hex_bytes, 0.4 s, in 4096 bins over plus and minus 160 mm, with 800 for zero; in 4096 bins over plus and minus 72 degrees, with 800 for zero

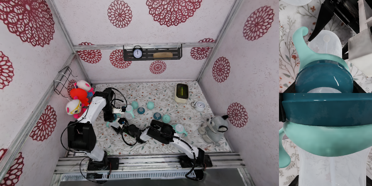R -206 849 410, -86 2 51, 51 -2 86, 76. L -222 756 411, 0 100 1, 19 1 -98, 68. Camera 895, -1 76 64, 100 2 0

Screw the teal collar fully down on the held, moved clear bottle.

8027EA7FA7FE7FC80150A8008008007FB7FE96F4CF
